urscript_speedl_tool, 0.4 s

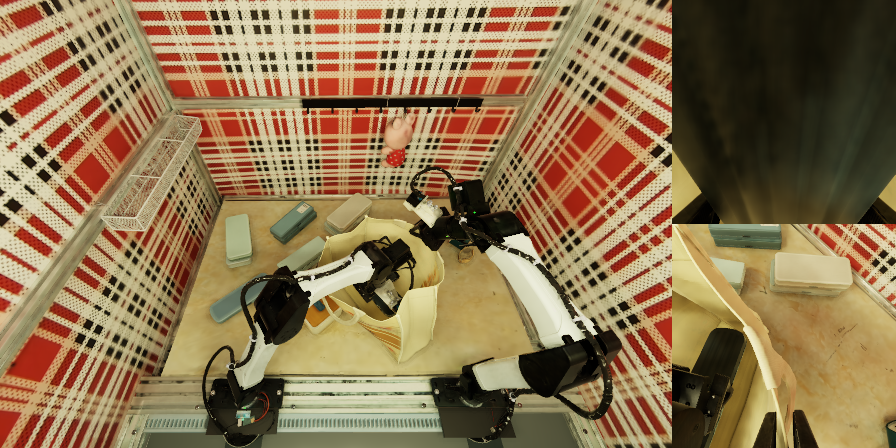R 216 594 465, -45 73 51, 66 -11 74, 9. L 123 792 397, 12 96 24, -80 23 -55, 74. Camera 886, 0 77 63, 100 1 0

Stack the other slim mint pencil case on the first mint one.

speedl(in_tool([0.000, 0.001, 0.000, 0.00, 0.00, 0.00]), a=5) # right
rq_move(255) # right
speedl(in_tool([-0.003, 0.032, -0.150, 0.19, 0.62, -0.27]), a=5) # left
rq_move(163) # left
